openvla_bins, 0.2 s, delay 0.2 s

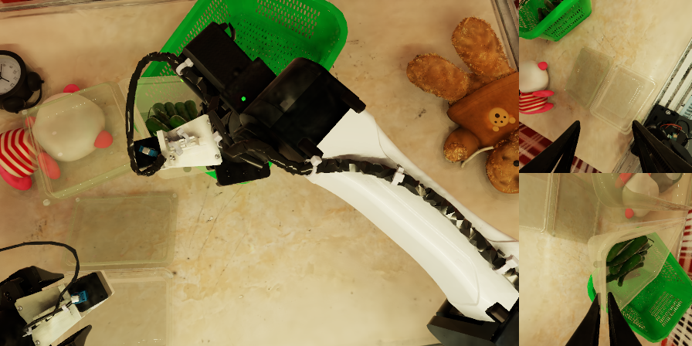R -59 -29 578, -37 13 92, -21 -98 5, 12. L -242 167 539, 22 -5 97, 50 86 -6, 72. Camera 749, 0 -28 -96

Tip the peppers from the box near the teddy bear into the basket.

131 118 134 113 116 137 22 128 128 128 128 128 128 193
